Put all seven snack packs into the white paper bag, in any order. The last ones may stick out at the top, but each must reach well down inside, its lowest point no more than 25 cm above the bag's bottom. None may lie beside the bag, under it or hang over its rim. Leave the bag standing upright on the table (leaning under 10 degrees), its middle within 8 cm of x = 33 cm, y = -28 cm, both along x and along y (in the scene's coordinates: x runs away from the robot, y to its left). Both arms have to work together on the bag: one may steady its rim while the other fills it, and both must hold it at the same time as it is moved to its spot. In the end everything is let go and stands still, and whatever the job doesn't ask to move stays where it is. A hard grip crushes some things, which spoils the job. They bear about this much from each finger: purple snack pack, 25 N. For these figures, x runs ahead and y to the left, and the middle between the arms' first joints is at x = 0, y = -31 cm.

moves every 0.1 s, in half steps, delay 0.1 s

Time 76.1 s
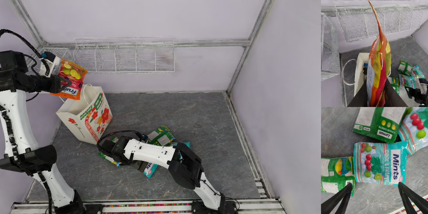C550 R471700330515594530586502449097 L400618382533561572593489465022

R529496507505506484500 L495504504
R526498505504506486500 L495504504
R519500503504504491500 L495502504
R513500502502502494500 L495502504
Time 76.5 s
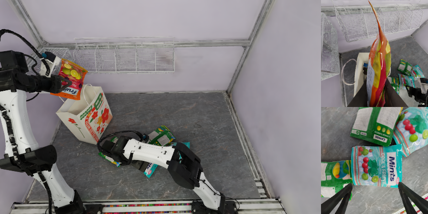C550 R473699330520593532585499447097 L400618382533561572593490466022

R506500502 L497502505
L498504503
L498504503
hold
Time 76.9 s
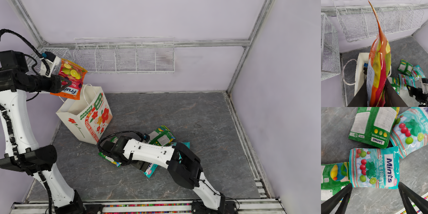C550 R475699330523592532584498446097 L399618383533561572593490466022

hold
R498508503 L501516503496500499500
R499516504499496502500 L501528506490500501500
R500538512 L505562508477498502500
R504556517499492502500 L511584509466498504500
R505568522499492502500 L515618510453498506500
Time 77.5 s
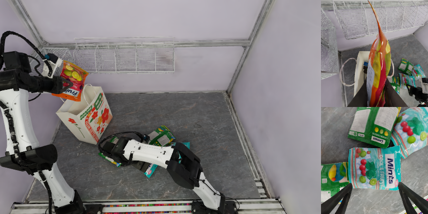C550 R475702330523592532585498447097 L400622384532565569594489467022

R505574529501492503500 L511640512446498506500
R500564529501494503500 L507650507445500507500
R498552525502494504500 L505650503446502510500
R495532518502496504500 L502646497451504513500
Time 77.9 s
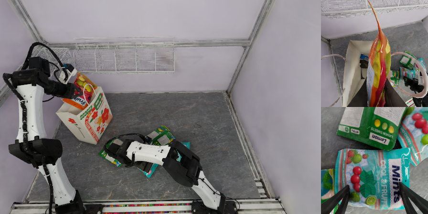C550 R477712333523592532586496449097 L402643388531581551594484469022

R497520512 L502644494455506514500
R498512511 L500644488464504512500
R500510507 L497638493475504510500
R503510507 L496630495485504509500
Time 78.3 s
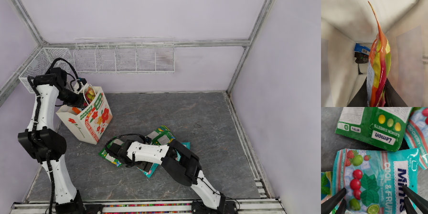C550 R476714334522592532586497449097 L403667387528592528594481471022

R503510507 L496608499493504510500
R503510507500498500494 L499588490491504506500
R502508504500498500494 L502566489494504506500
R501506503500498500488 L501536498
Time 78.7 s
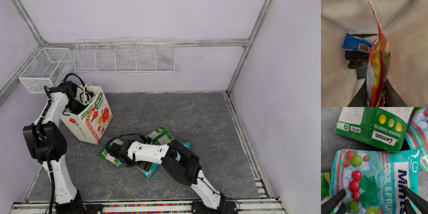C550 R477714335522592532586497449093 L402688387525595520594482471022

R499502502499498502488 L502530494
R499502502501500503488 L505516489
R499500502501500503488 L504506486
R500500500499500502488 L505502482493500500528
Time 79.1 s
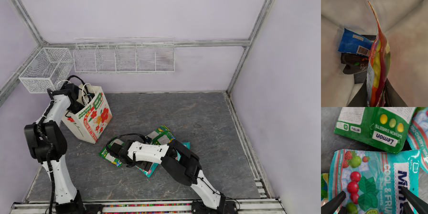C550 R477715335522592533587497450088 L402692388524594523594484470022

R500500500499500502494 L503502481493500500528
R500500500499502502494 L503502481492500502517
R499500497499502502494 L504502479490500501500
R499500497499502502504 L504502479491500499500
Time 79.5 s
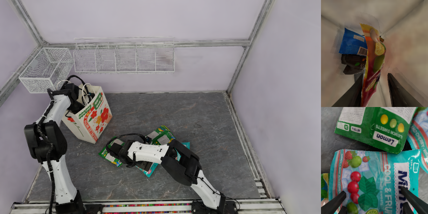C550 R477715335522592533587497451087 L402692389523594523594484469049

L503502481491500499500
L505502482493500500500
L504500483494500498500
L504500486
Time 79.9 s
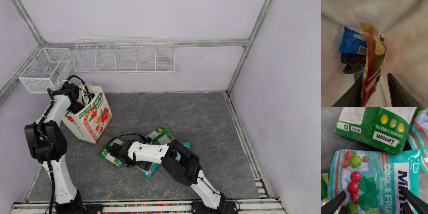C550 R477715335522592533587497451087 L402692388523595522594485470049

L505500489
L505500489
L504500491
L504500493
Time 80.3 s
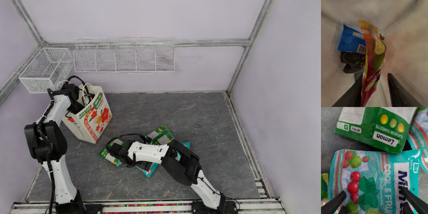C550 R477715335522592533587497451087 L402692387523595521594484470049

hold
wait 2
R502488497
R505478496
R510446492
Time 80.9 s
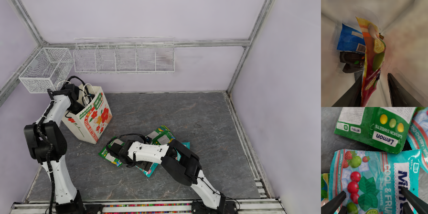C550 R477715335521592533587498450087 L402692387523595521594484470049

R515416488
R507394490501486506500 L502494501
R496376495502476511500 L502490501
R470384509506452520500 L502458501504498498500
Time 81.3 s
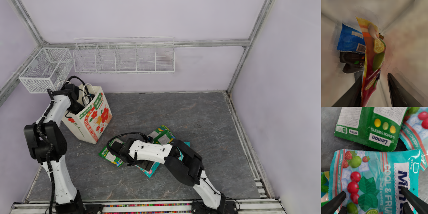C550 R478710334520593530587498450087 L402692387523595521594484470049

R453402517508434524500 L502426501507498497500
R439420525515416529500 L500372507515498495500
R429430528523406531500 L496330517525496497500
R420420531535400535500 L489304517536494500500
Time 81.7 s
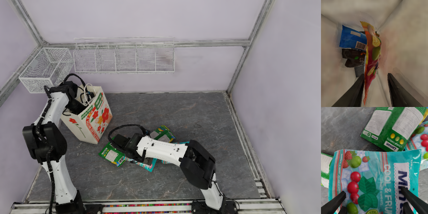C550 R475700335501594533596508474087 L403683385525595520593481470049

R408402535546396539500 L484304506540492500500
R404378538559396541500 L470314490549490506500
R404360538570396543500 L458318480557486511500
R411344535584398540500 L443328458566474512526
